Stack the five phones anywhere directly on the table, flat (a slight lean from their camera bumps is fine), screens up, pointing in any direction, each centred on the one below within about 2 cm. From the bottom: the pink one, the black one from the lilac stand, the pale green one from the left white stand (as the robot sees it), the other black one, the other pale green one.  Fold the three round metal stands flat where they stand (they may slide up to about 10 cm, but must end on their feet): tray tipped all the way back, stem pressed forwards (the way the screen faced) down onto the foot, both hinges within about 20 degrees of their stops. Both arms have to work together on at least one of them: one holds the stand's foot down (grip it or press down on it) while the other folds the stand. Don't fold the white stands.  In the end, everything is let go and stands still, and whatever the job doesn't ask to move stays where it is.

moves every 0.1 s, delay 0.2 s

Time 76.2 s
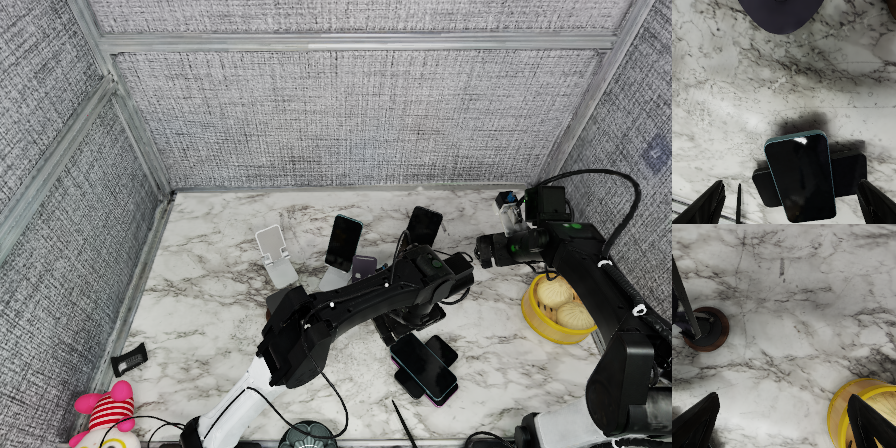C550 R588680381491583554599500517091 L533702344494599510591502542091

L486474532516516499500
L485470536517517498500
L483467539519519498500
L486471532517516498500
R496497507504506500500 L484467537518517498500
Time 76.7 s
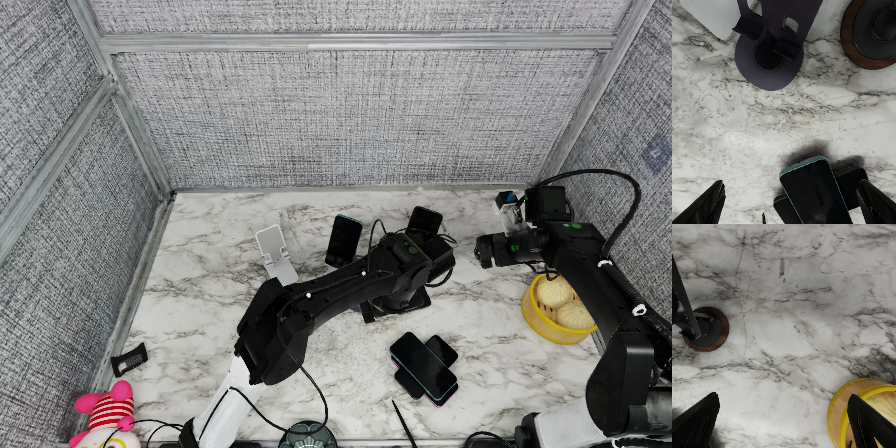C550 R588680381491583554599500517091 L526697354496597522597498524091

R493494513509513500500 L484466540520519498500
R493494513509512500500 L487471533517515498500
R483491514512515501500 L484468536519516499500
R476489515516518501500 L485465539521519498500
R479491512514516501500 L488469532518516498500
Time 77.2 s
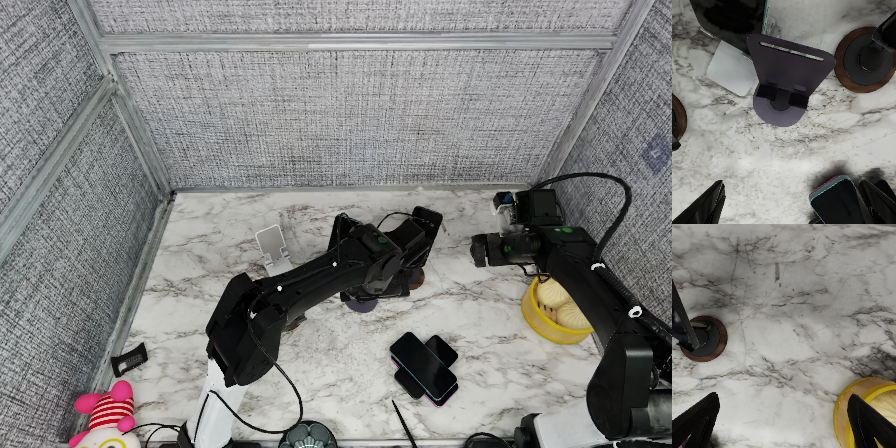C550 R586681382496581558600499509091 L517692363500594533600498505091

R476491512516518502500 L485465536519517498500
R476490514518521502500 L485462539521519498500
R484490512515519502500 L488468531518515498500
R477490512516519502500 L486465534519517498500
R476492513518522502500 L487463536521519497500
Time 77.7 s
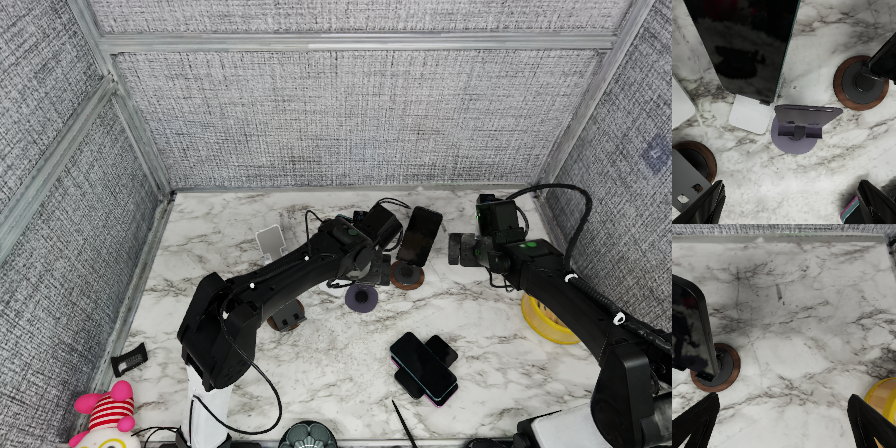C550 R574681384506573568600497493091 L509688373506590543599500485091

R483496511514519501500 L491467528518516497500
R476502510513518501500 L488465531518516497500
R477502510514519500500 L488463532519517497500
R483499509512517500500 L492467525516514496500
R478496509512514501500 L491469522515510496500
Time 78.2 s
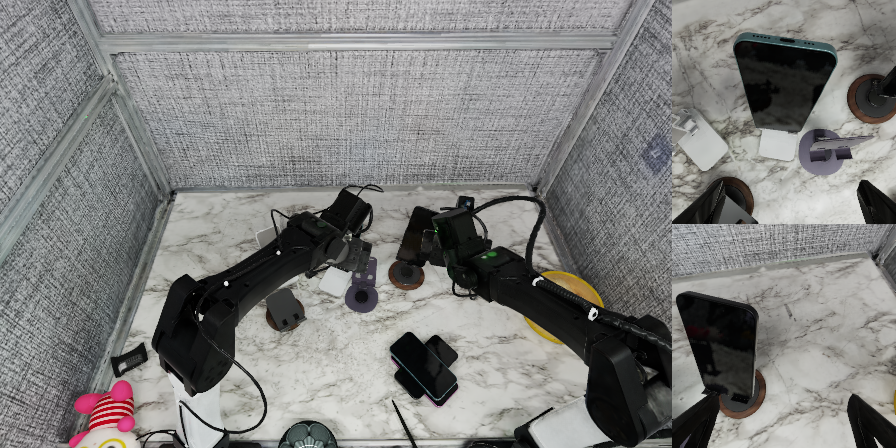C550 R564680386518562576597500477091 L501684382513585552595504469091

R481490511513514501500 L495470518514508496500
R480488513514513501500 L495472516513506496500
R483491509511510501500 L497473514512505496500
R486494507508508501500 L498473513511503495500
R489493507507507501500 L500474511511502495500
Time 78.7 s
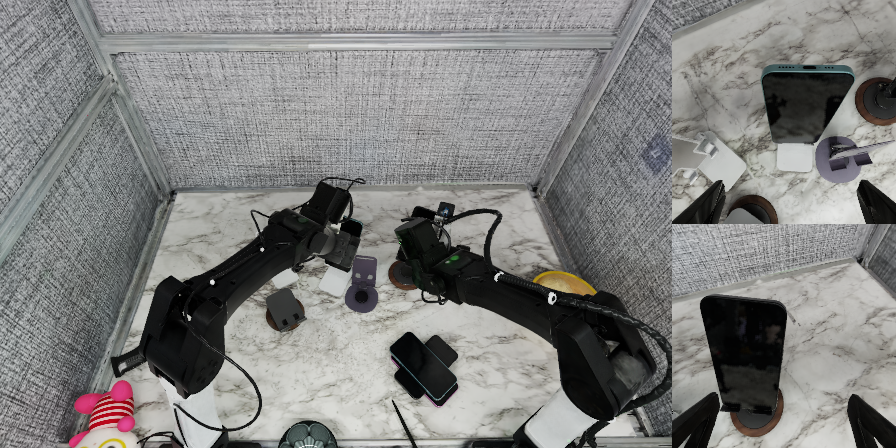C550 R555682388529554579594501465091 L495682387518582555591507460091

R488494507506505500500 L501474509510501495500
R487497505505504499500 L500474509510501495500
R488498505504503499500 L499474509510501495500
R489498505504503499500 L499474509510501495500
R490497505503503499500 L500474509510501495500
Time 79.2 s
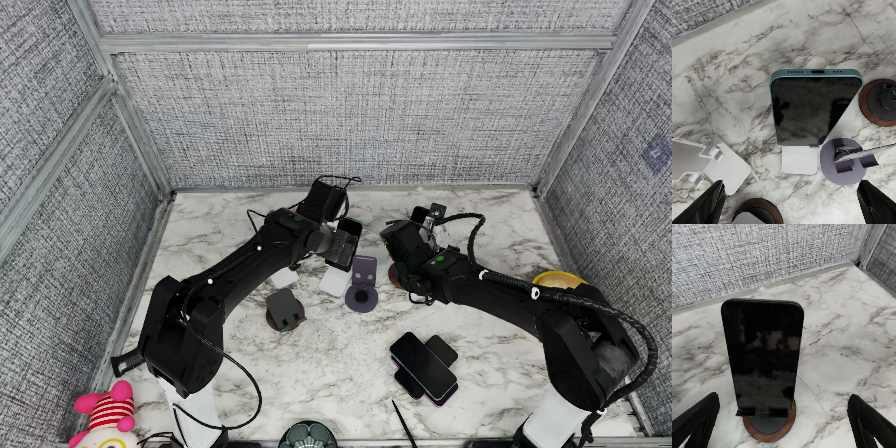C550 R551682389532551580592503461091 L494682388518581555591507459091

R489497505503503499500 L502475509510501495500
R491497504503502499500 L502475509510501495500
R494498503502502499500 L502475509510500495500
R497499502502502499500 L502477508509500496500
R497499502502502498500 L502483507507500497500
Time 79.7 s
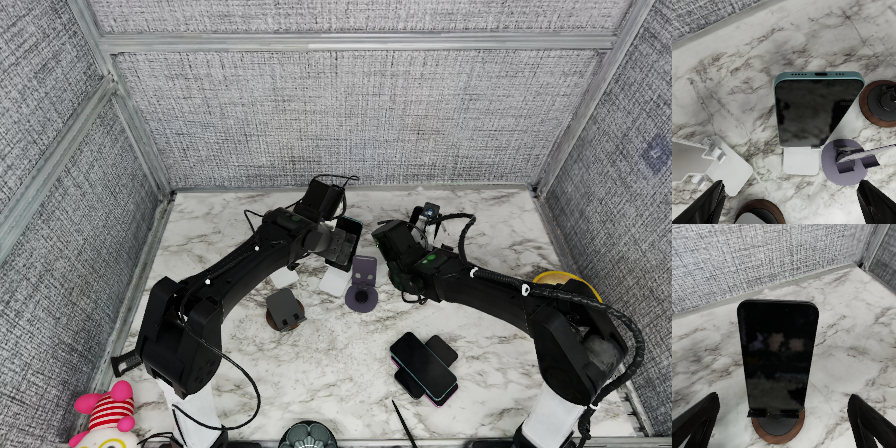C550 R548682390532550581592505461091 L494680389519580556591507459091

R497499502502502498500 L502492505504500498500
R497499502502502498500 L501500502
R497499502 L500503500
R498498502 L500503500
R499498501 L500501500
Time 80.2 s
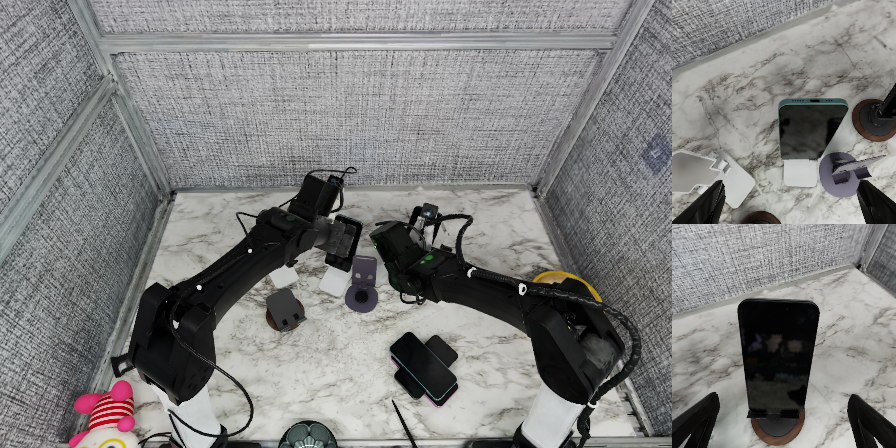C550 R548682390534549581591504460091 L495675391523575562591507459091

hold
hold
hold
hold
hold
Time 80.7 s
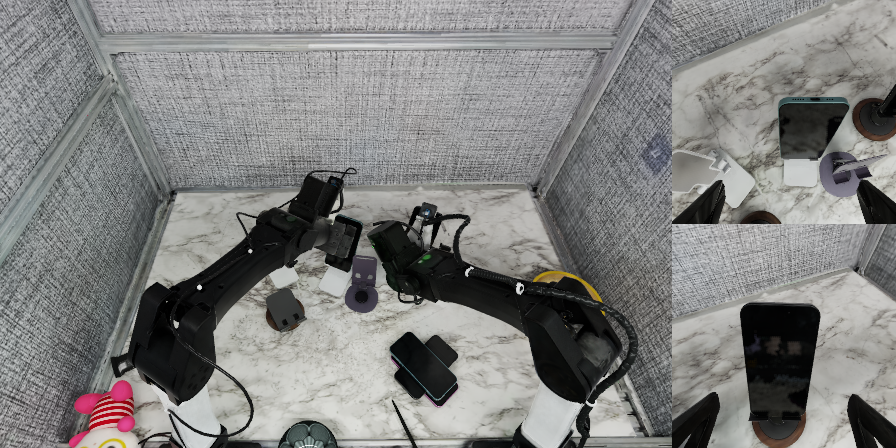C550 R547682391535547581591504459091 L495675391523575562591507459091

hold
R500502508498498502500
R500504516497496503500
R503508522497497503500
R507511523497497502500
R508511521498498501500
R505509517499497501500
R502504513499497501500
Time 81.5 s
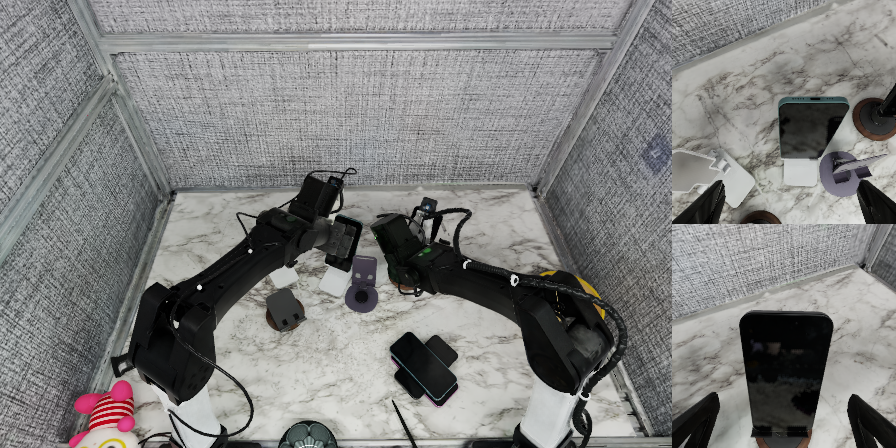C550 R549684396534549580591505459091 L495675391522575562591507459091

R501503511
R502503511
R504505511
R505507510499499501500
R505507510
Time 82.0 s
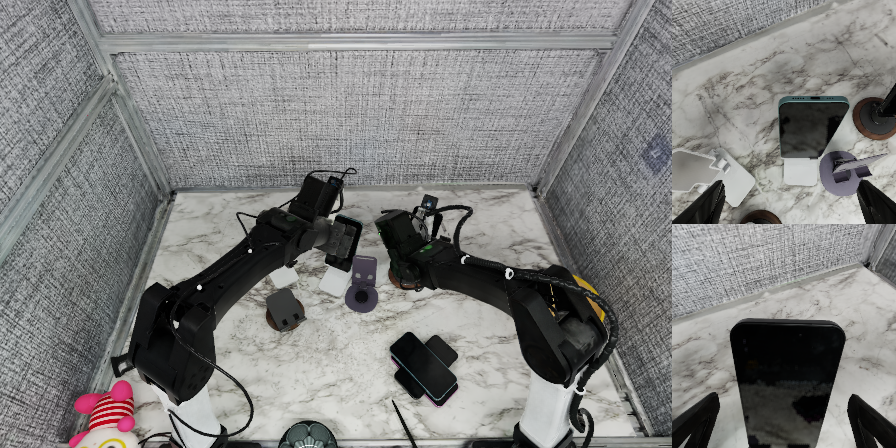C550 R550686400533550580591505459091 L495675391522575562591507459091

R504505509
R503503507
R502501506
R501500505
R501501504
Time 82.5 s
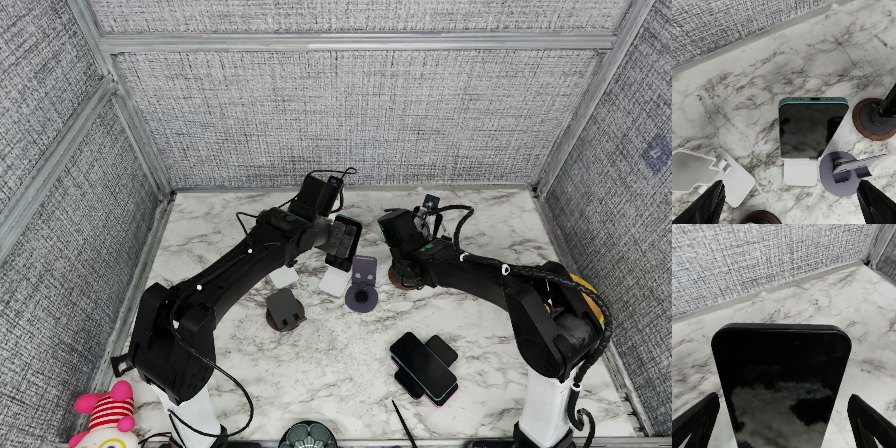C550 R551688402534550580591505459091 L495675391522575562591507459091

R501501504
R501501503
R501501503
hold
hold
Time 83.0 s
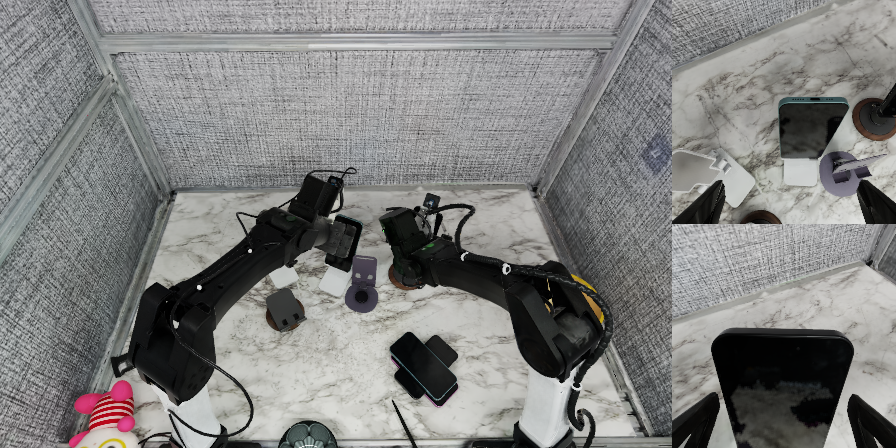C550 R551688402533551580591505459091 L495675391522575562591507459091

hold
hold
hold
hold
R500499500500501499465
R501499500500501499465
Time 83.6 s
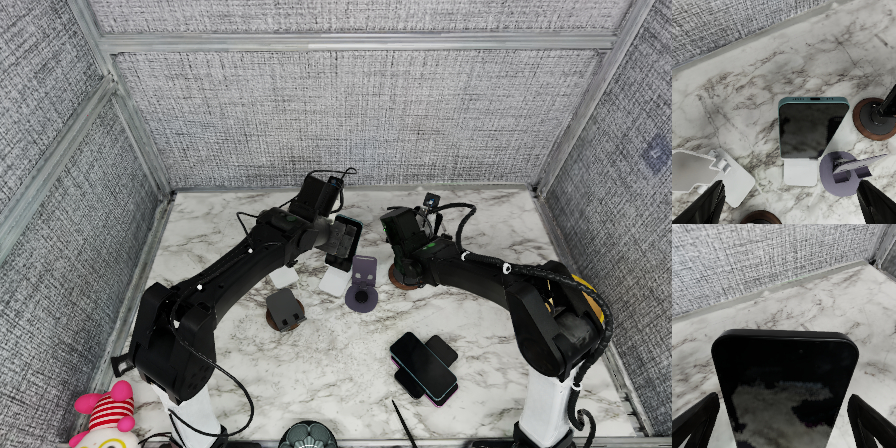C550 R551688403532551580592505460091 L495675391522575562591507459091

R501497500500501499481
R502496499500501499486
R503489502501501499486
R505482505502501500486
R507474507501501500490
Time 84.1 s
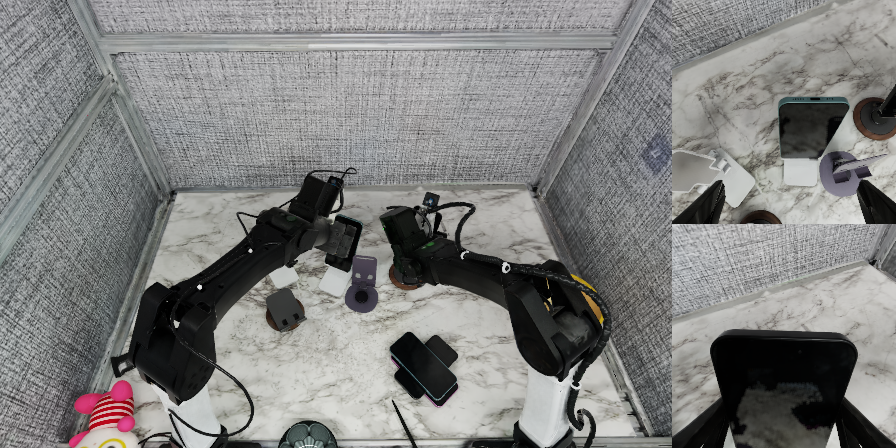C550 R551688403532551580592505460071 L495675391522575562591507459091

R509469508
R510470500497502502490
R510473490494504504490
R508484473490506508490
R505493459487508511490
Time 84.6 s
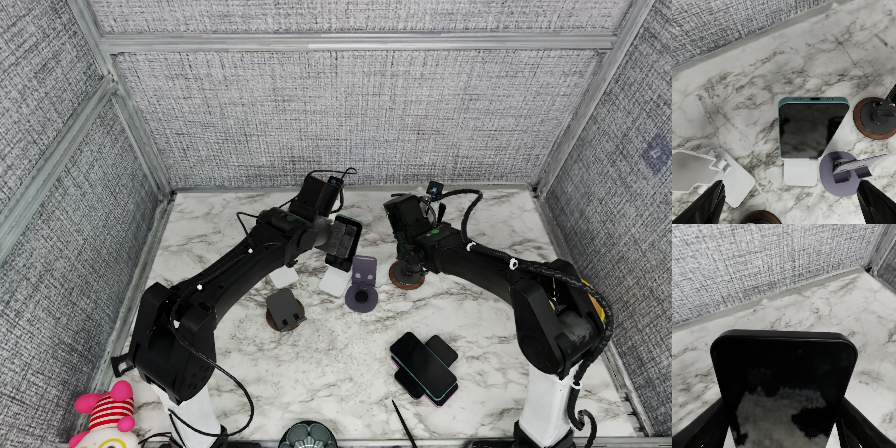C550 R553683406533553578591504459071 L495675391522575562591507459091

R505495460489507510490
R502496457489507511490
R498497454489507512490
R496495458491506512490
R496497455489507512490
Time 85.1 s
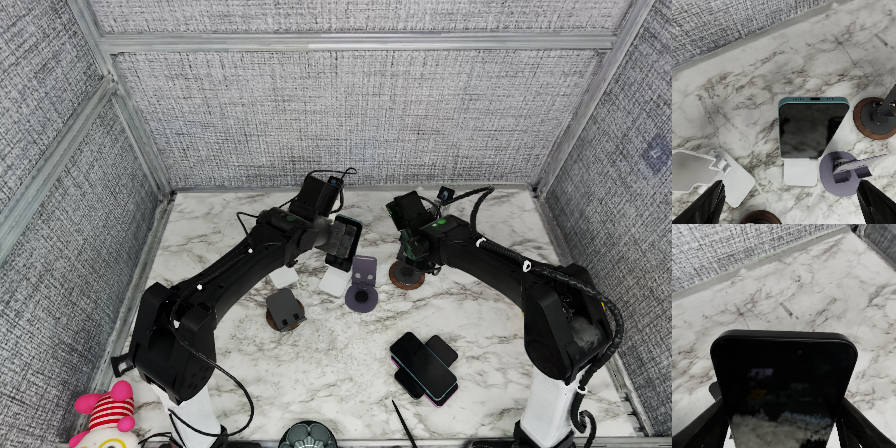C550 R556685395534568565587503451071 L495675391522575562591507459091

R497499452487507513490
R498500457489507511490
R497501454488507511490
R498504450486507512490
R499504454487506510490
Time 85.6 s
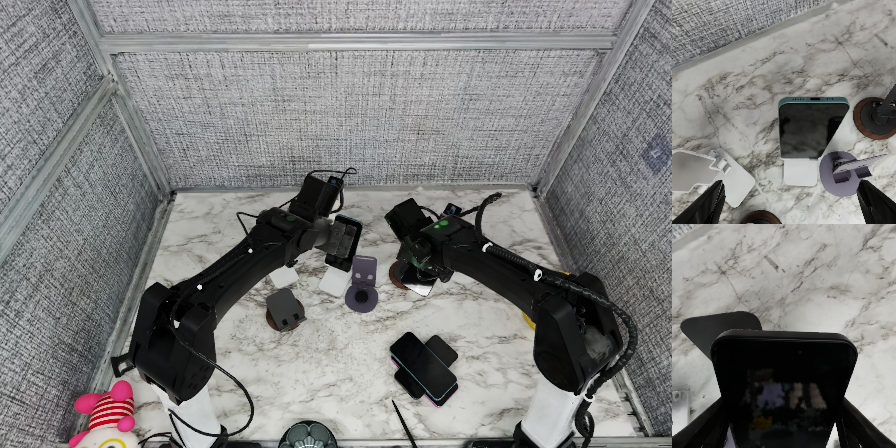C550 R554688381528581551583507444071 L495675391522575562591507459091

R500508450485506510490
R499511447484506511490
R499510452486505509490
R498512451486505509490
R497515452486506510490
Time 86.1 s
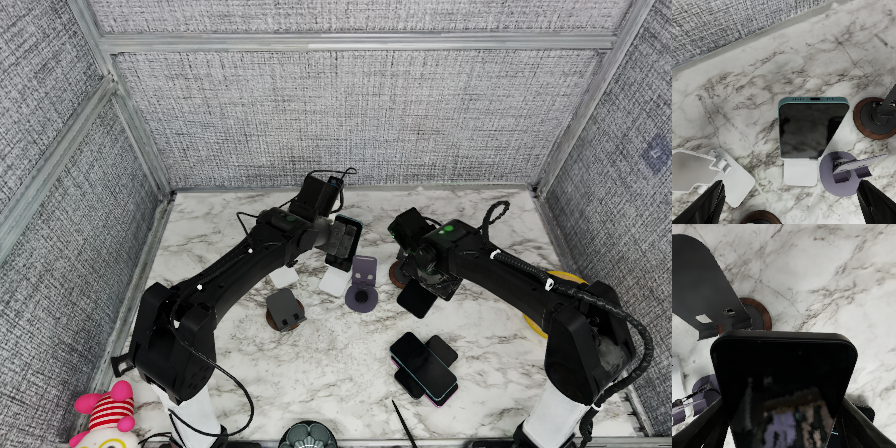C550 R552691368519591536578508438071 L495675391522575562591507459091

R498516455487506509490
R498518454486506510490
R497519454486505510490
R498519455486505510490
R498519457487504509490
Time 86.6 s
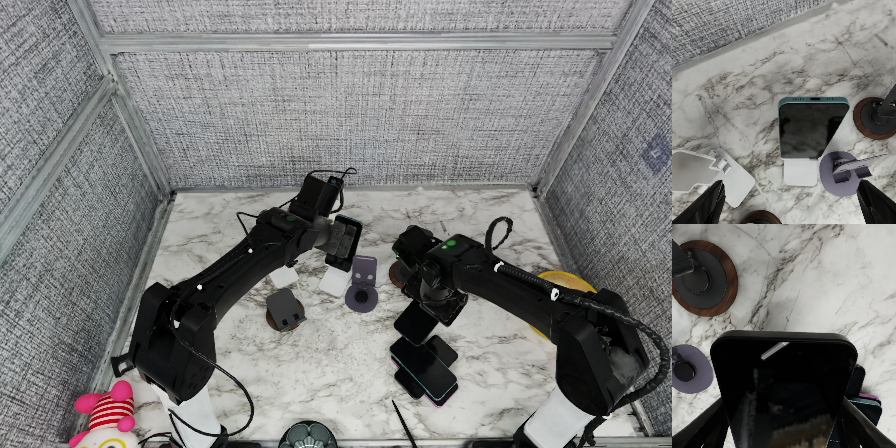C550 R550699354510597520573506432071 L495675391522575562591507459091

R498518461489504508490
R498517465490504507490
R498511471492503506490
R500509477494502504490
R502508480496501502490
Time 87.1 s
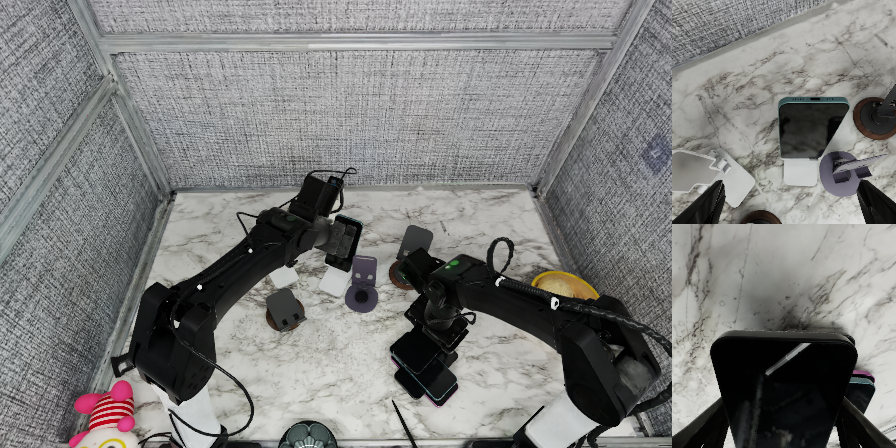C550 R550708342502600505569502428071 L495675391522575562591507459091

R504508481496501501490
R505507482496501500490
R505506483496501500490
R505505484496501499490
R506506484496501499490
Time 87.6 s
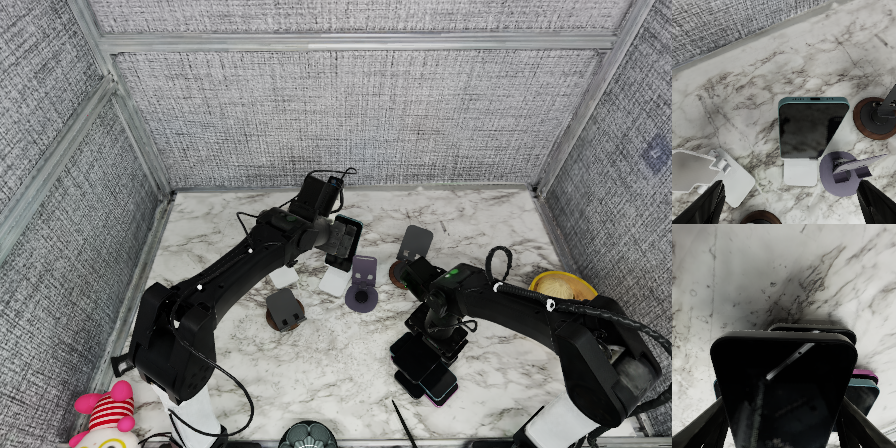C550 R550712339500600502568502427071 L495675391522575562591507459091

R507507484496501498490
R507507484496500498490
R506504485496500498490
R506503486496500498490
R505502486496500498490
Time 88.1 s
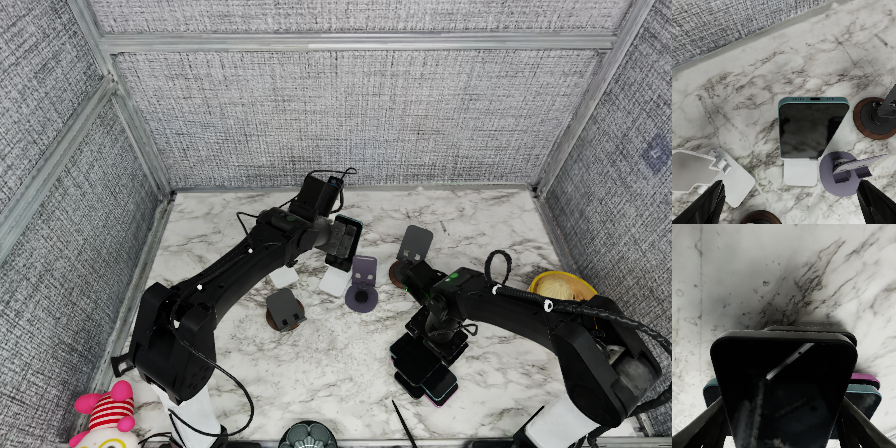C550 R550714338500600502568502427071 L495675391522575562591507459091

R506502485496500498490
R506502485496500498490
R505501486496500498490
R504499490497501499490
R502497494
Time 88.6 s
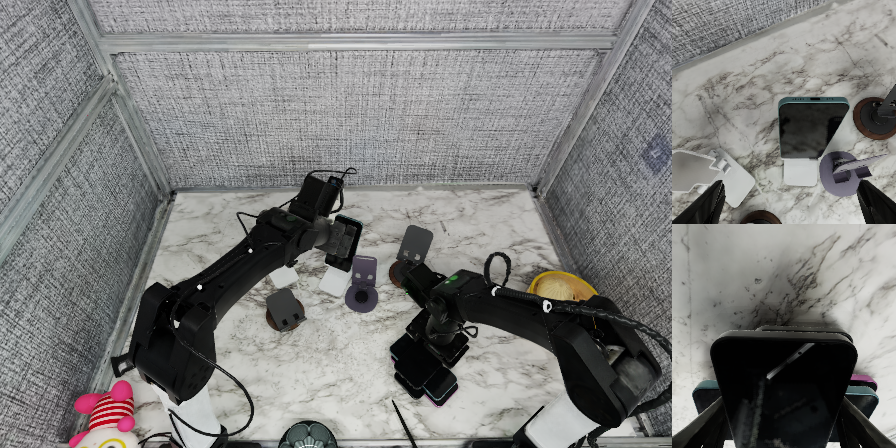C550 R551715337501600500568500427071 L495675391522575562591507459091

R502497497
R501498498
hold
hold
hold
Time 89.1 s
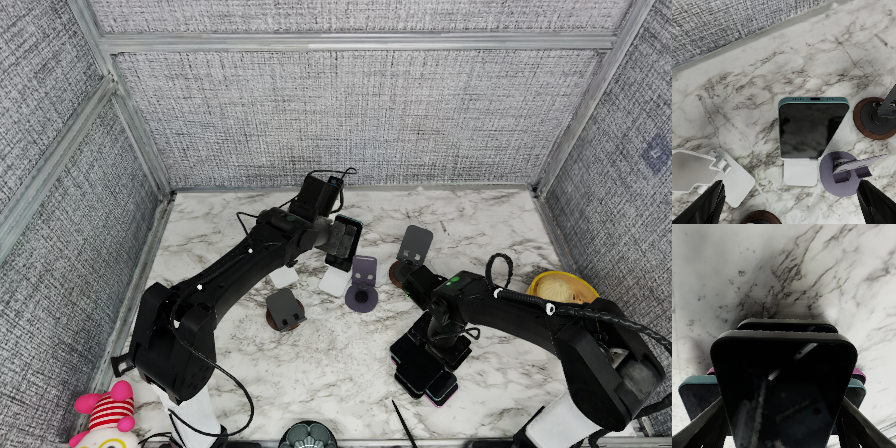C550 R552714335501600498568498426071 L495675391522575562591507459091

hold
R497501501
R494502502
R492502502
R494505503
R495507504
R496510505
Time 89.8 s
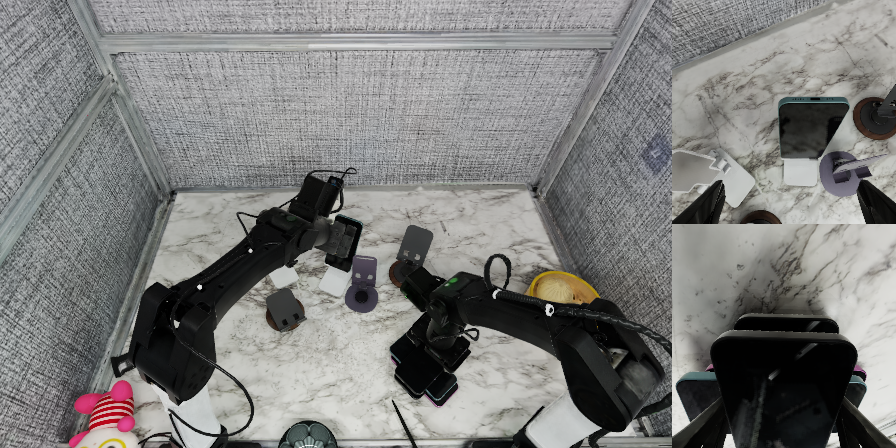C550 R551714334501600498568498427071 L495675391522575562591507459091

R496512505
R497513504
R498514503
R498515502
R499517502
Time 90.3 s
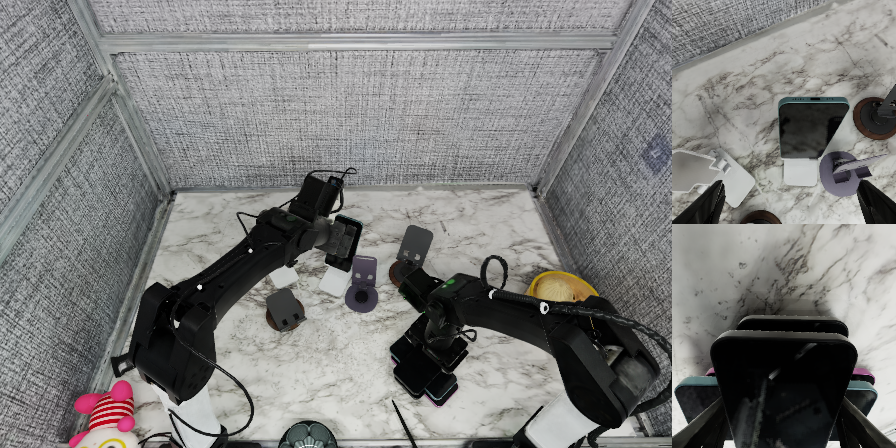C550 R550716335501600499568498426071 L495675391522575562591507459091

R500500500500500500490
R500500500
R500500500
hold
R500499500500500500522 L505502502
R500497500500500500522 L511504503500499500500
R500493501500500500516 L518506504
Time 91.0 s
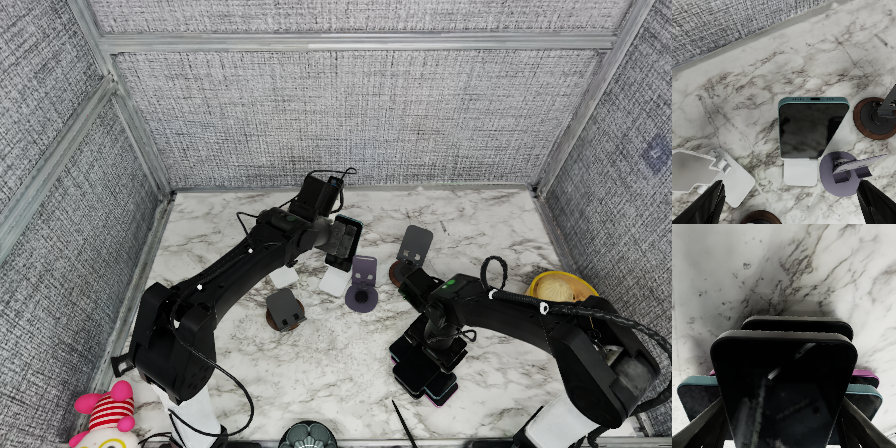C550 R550716335500600499568499426073 L495675391522575562591507459091

R499490501 L521507504
R503478498499499498500 L519505502
R505466496498498497500 L513501502501500501500
R506458501500493497500 L505498502
R508456505502489496500 L502497502
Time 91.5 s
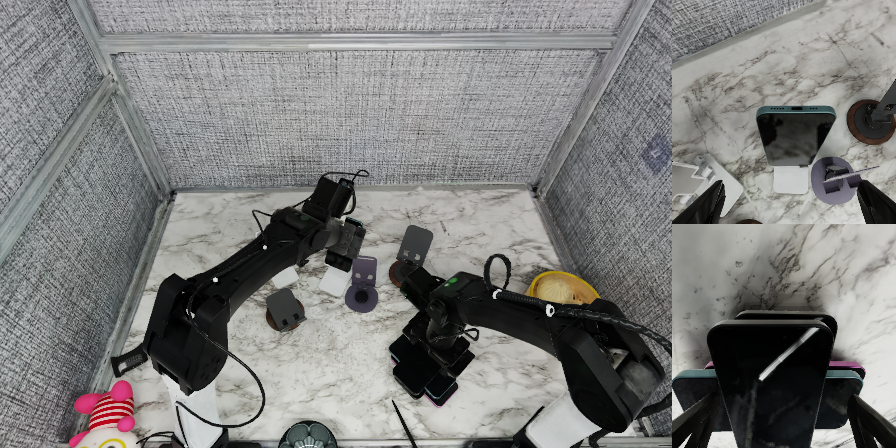C550 R551712334501600498568498426091 L500679392523576561591506458091

R512468510504482494500
R515478515507477492500
R519487516507474491500
R520489519508473491500
R520487522509473491500
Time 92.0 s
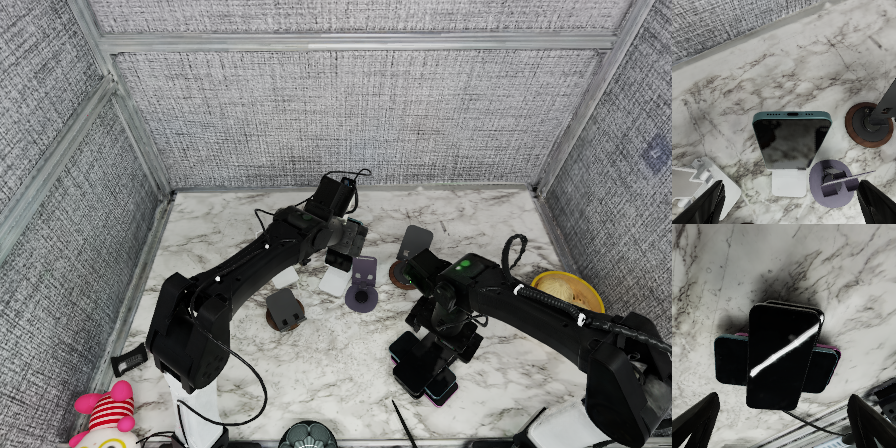C550 R552700335503600502578499438091 L501678393523576561591506459091

R519487523510472492500
R518487523510472492500
R518487524511472492500
R518488524511472491500
R518490524510472491500
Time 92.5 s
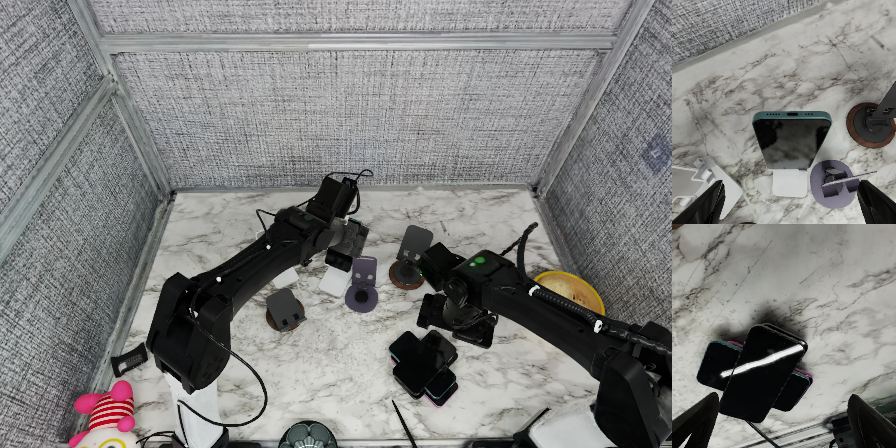C550 R559696340508599511593496465091 L501678392522576562591507459091

R518492522510473491500
R518493522509473490500
R517492522510472491500
R517491524510472491500
R517491524511472491500
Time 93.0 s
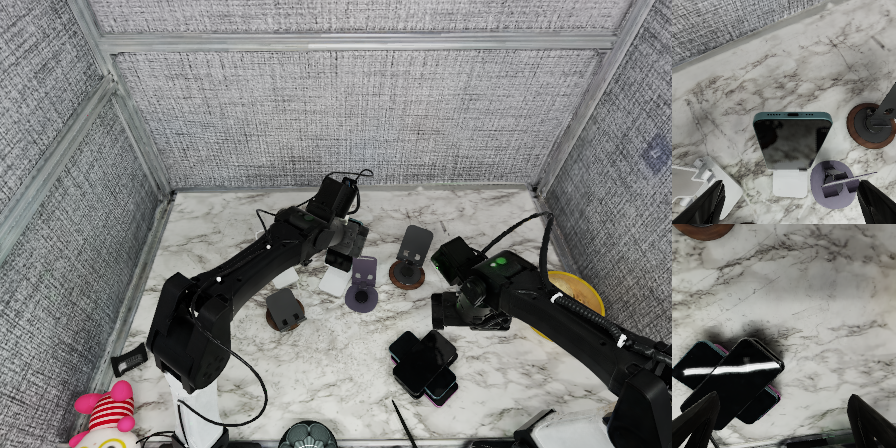C550 R565693344510597521599491492091 L501678393522576562591507459091

R516490524511472491500
R515490524511472491500
R514490525511471491500
R513490525511471492500
R512490524511471492500
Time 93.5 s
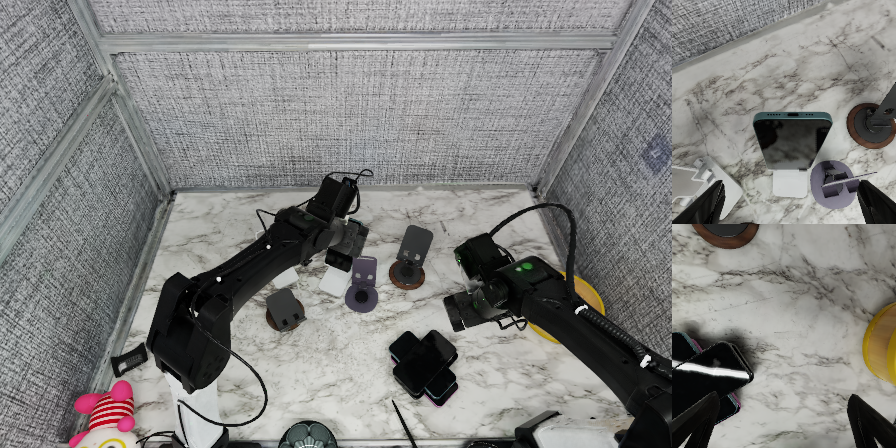C550 R572689349509594533595482524091 L501678393522576562591507459091

R511489524511471493500
R509489523511471493500
R505491521509478495500
R503492519508481496500
R503493518507483497500
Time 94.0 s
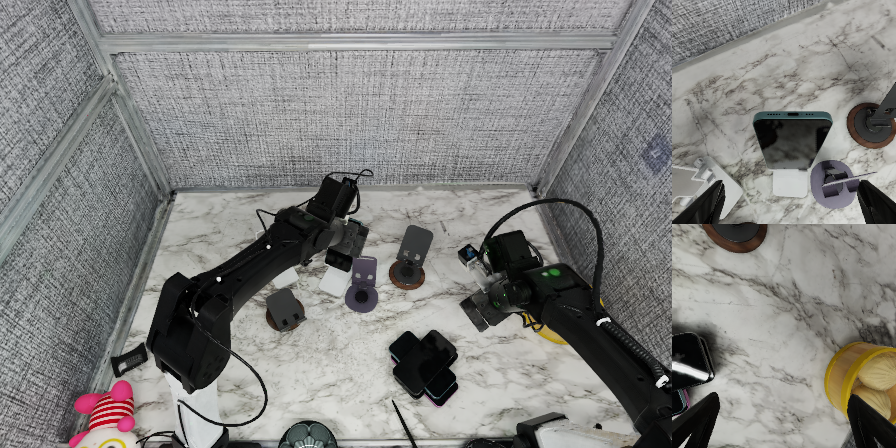C550 R579686354505590543582471549091 L501678393521576562591507459091

R505493517508485498500
R503493515507488498500
R502493514507490499500
R503494514506492499500
R506494515506494500500
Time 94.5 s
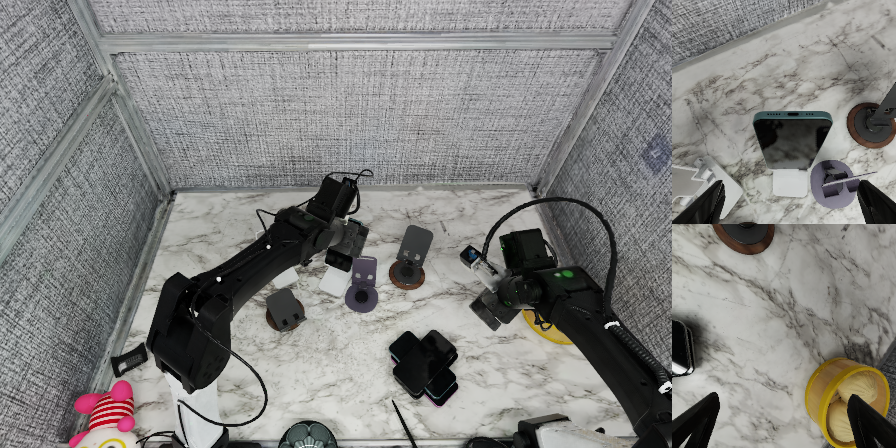C550 R581685356501588547572467561091 L501678392521576562591507459091

R505494514506496500500
R503494513506496500500
R500495512506497500500
R500495511505498501500
R500496511505498501500
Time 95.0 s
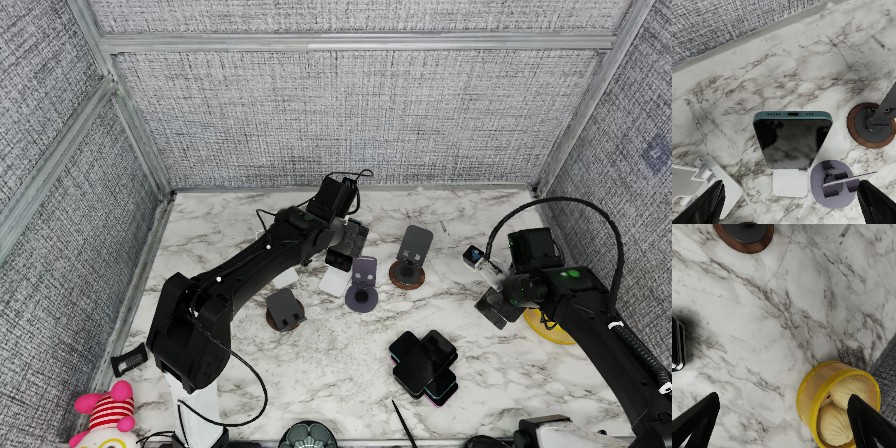C550 R583685357500588548569465563091 L501678392521576562591507459091

R500496511505498501500
R500496511505499501500
R499497510504499501500
R499498507
R500499504
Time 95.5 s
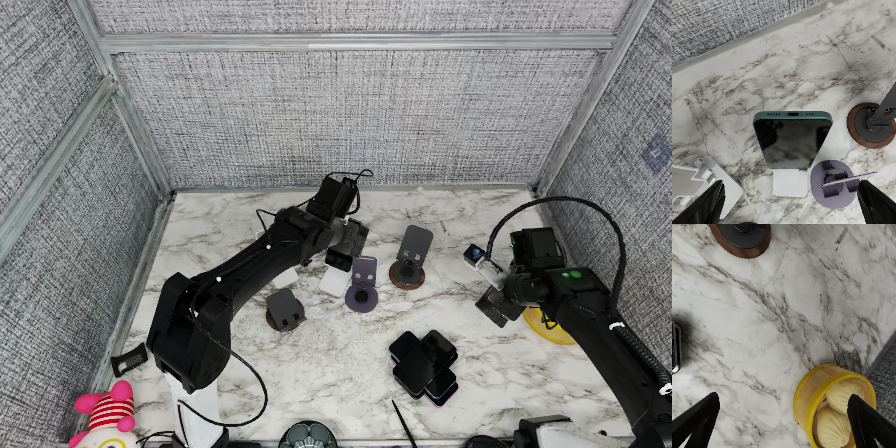C550 R583684358499586550568464563091 L501678392521576562591507459091

hold
hold
R500502500
R500502500
hold
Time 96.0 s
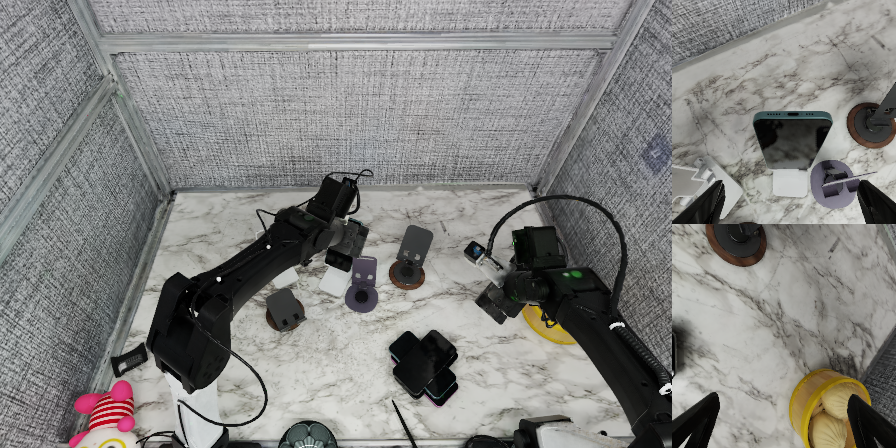C550 R583683360498585552568463563091 L501678392521576562591507459091

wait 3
L503503507502500499500
L506507514504500498500
L508514519503500499500
L507517520
L505515518
